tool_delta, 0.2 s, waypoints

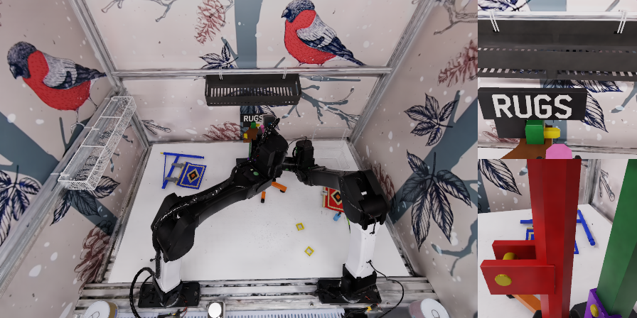R 84 699 575, -96 16 22, 22 -1 98, 13. L 80 508 563, -7 4 100, 100 0 7, 14. Camera 876, -1 76 65, 100 1 0

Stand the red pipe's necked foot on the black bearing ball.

R500500500500500500487 L497500499500500499486
